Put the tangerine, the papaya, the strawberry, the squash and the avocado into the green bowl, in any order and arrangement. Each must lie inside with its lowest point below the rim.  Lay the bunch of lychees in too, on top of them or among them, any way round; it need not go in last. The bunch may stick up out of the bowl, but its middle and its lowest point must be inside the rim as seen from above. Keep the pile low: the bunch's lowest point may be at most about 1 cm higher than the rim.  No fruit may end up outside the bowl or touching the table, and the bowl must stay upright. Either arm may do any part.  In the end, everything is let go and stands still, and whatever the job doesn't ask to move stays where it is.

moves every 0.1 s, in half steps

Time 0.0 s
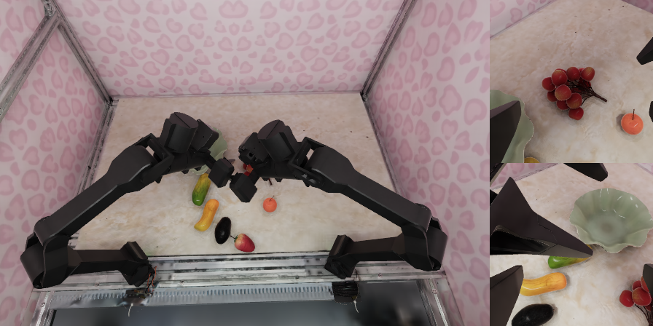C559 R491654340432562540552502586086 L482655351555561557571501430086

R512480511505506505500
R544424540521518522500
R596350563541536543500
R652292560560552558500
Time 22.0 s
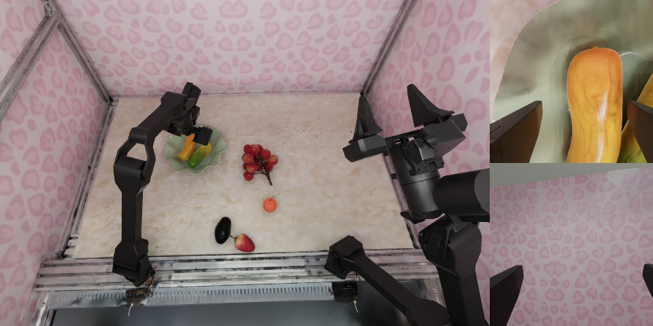C559 R556584334473461588595500530086 L440712404489597523594517472057

L498470500500498500512
L500470500500498500512
L500470500502500500507
L500484498
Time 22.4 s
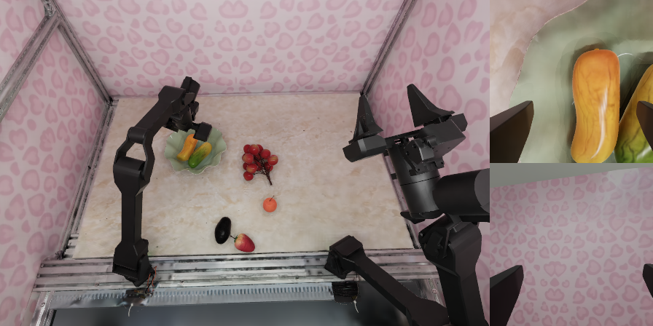C559 R556584334473461588595500530086 L440707404489597523595517472069

L500492500
hold
hold
hold
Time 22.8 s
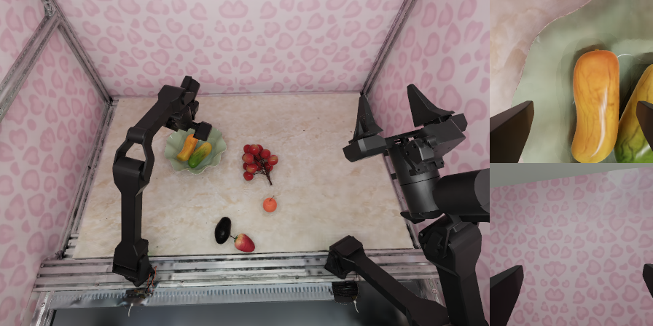C559 R556584334473461588595500530086 L440706404489597523594518472069

hold
L508502494
L535500474497500497500
L569500445496498493500
L595498416495496488500
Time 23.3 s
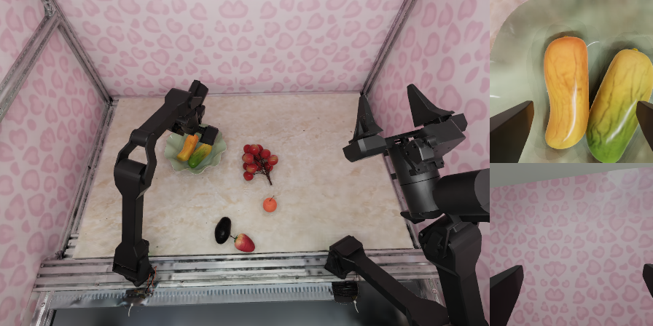C559 R556584334473461588595500530086 L449706396491597521595515473069

L610500387493496486500
L615502361489496487500
L607504341489496487500
L590508328486494488500
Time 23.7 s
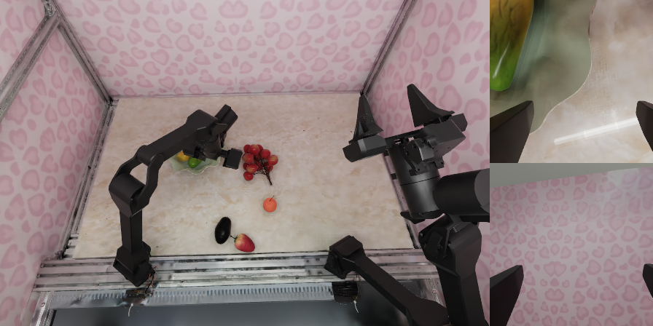C559 R556584334473461588595500530086 L471706368499599515597505475069

L567514321483492492500
L544514323485492494500
L520516334486494497500
L502518356488494499500
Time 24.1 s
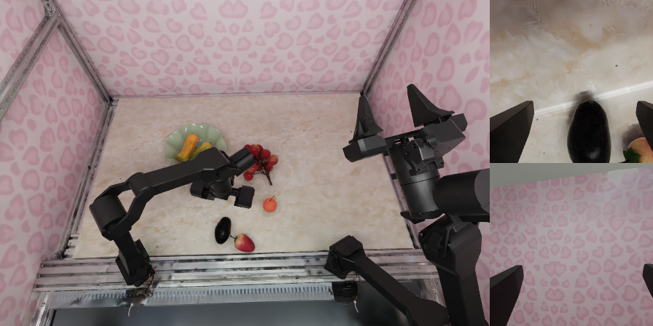C559 R556584334473461588595500530086 L480709334502600505598499479069

L492516383490494500500
L488514415492496500500
L492508451496498501500
L497502481
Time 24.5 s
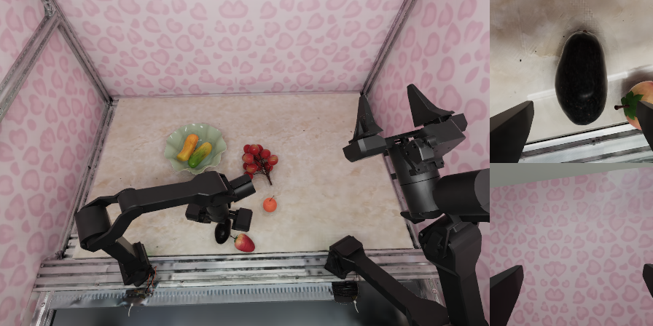C559 R556584334473461588595500530086 L478711318501600500598499481069

L499500496
hold
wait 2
L500512502498498500500
L499524504498496500500
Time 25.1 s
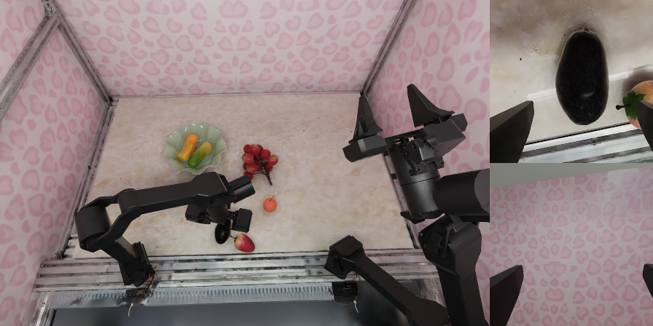C559 R556584334473461588595500530086 L478712319501600500598499482069

L499530506500496500500
L499530506500496500500
L498518501
L500518500
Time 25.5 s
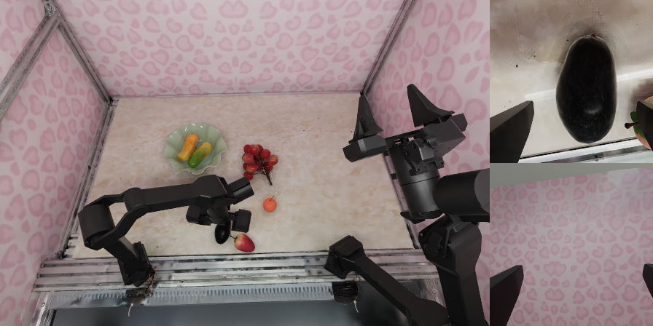C559 R556584334473461588595500530086 L477717319501600500599499484069

L500524500
L500528500
L500526500
L500516500
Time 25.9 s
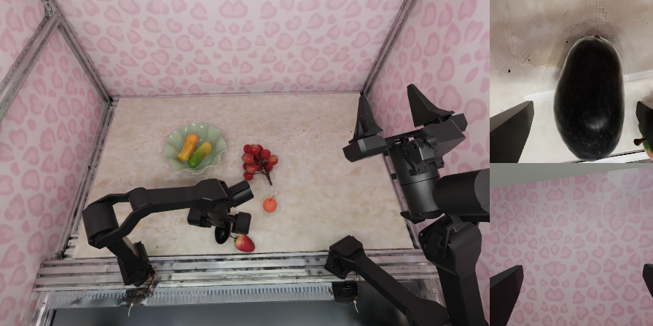C559 R556584334473461588595500530086 L477722319501600500599499484069

L500510500
L502510500
L500508500500500500460
L500504500500500500460
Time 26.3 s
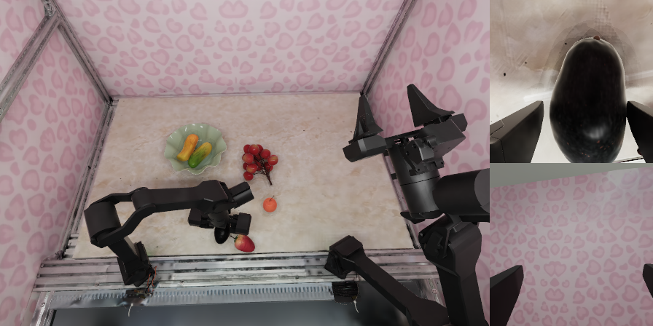C559 R556584334473461588595500530086 L478723319501600500599499484055

L500502500500500500473
L500504500500500500483
L500494502500500500484
L497484503500500500484
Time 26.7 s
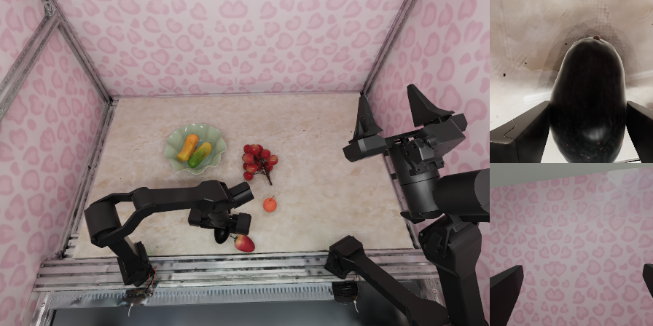C559 R556584334473461588595500530086 L477724320501600500599499484045

L498476508
L498472508
L500470508
L498470508
